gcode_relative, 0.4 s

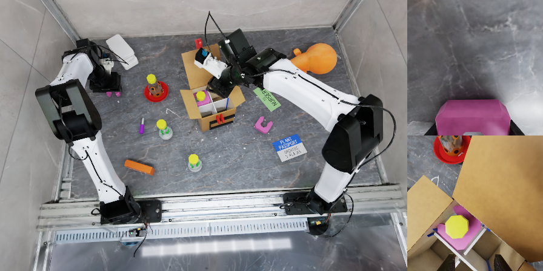R 383 13 167, 31 48 -82, 83 -56 -1, 38. L 481 411 14, 14 -1 -99, -2 -100 1, 53. Camera -21 53 804, 34 0 -94, -5 -100 -2

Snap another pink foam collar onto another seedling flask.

T1 G91 G1 X0.0 Y0.0 Z0.0 A0.0 B0.0 C0.0 S36.2
T2 G91 G1 X-3.2 Y-9.1 Z41.1 A0.6 B-0.5 C6.8 S12.4
